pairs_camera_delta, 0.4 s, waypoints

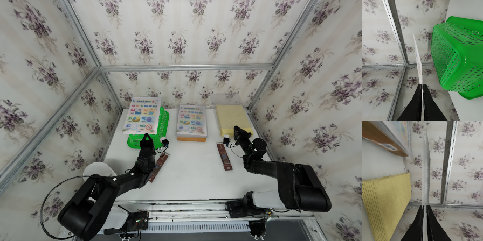R 335 47 763, -18 -73 65, -1 -66 -75, 8. L -199 88 720, -26 -71 66, 0 68 73, 2. Camera 786, 0 -65 -76

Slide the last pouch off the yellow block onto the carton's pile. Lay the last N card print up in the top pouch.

R: position x=-149 y=+24 z=-13 rotation rx=-3.6 ry=+3.1 rz=+4.4 grip=-8 | L: position x=-1 y=+4 z=+3 rotation rx=-0.9 ry=-0.7 rz=-1.4 grip=-2
